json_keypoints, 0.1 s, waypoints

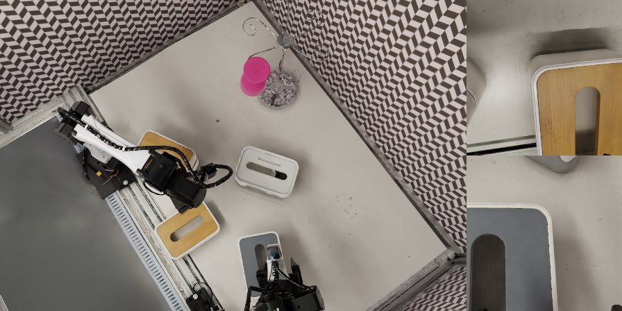R 250 -272 189, 41 48 -77, 88 -43 20, 68. L 144 34 160, 12 -16 -98, -5 -99 15, 68. Camera 139 -219 1380, 15 22 -96, 83 -56 0
{"right": {"points": [200.5, -329.6, 281.3, 210.9, -252.4, 179.9, 288.5, -290.6, 197.2]}, "left": {"points": [130.1, 52.2, 277.2, 142.0, -9.6, 166.1, 146.5, 76.8, 153.0]}}

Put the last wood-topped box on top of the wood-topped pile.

{"right": {"points": [200.6, -330.1, 281.0, 210.5, -252.6, 179.5, 289.3, -291.3, 197.2]}, "left": {"points": [109.1, 5.4, 260.8, 127.9, -55.1, 149.8, 128.2, 31.7, 137.2]}}
